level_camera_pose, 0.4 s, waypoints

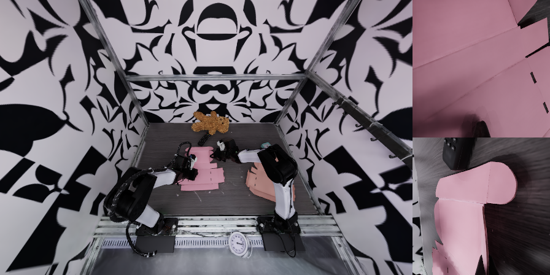R 42 776 451, -74 61 27, 64 77 3, 1. L -60 786 327, 52 79 31, 83 -39 -39, 0. Camera 802, 0 78 62, 100 0 0
R510694363426561527564577503001 L485696332552579531583461461000

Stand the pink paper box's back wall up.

R514690361451582529585552498000 L484699329550582527584460463000
